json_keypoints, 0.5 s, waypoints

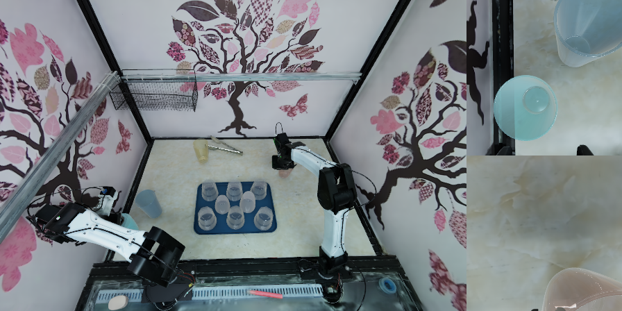R 466 -201 76, 37 -7 -93, -8 -100 5, 9. L 142 479 208, 49 4 -87, -5 -100 -7, 41. Camera -132 69 878, 64 -2 -76, -3 -100 1
{"right": {"points": [421.9, -192.6, 187.1, 466.9, -187.0, 75.1, 464.7, -215.9, 76.5]}, "left": {"points": [82.9, 474.7, 312.3, 140.4, 449.1, 205.7, 143.2, 509.4, 209.9]}}

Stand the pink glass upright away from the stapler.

{"right": {"points": [415.9, -191.9, 188.5, 468.5, -190.4, 80.2, 466.9, -210.3, 81.0]}, "left": {"points": [57.2, 468.0, 290.4, 123.4, 441.0, 189.4, 124.0, 501.1, 191.7]}}
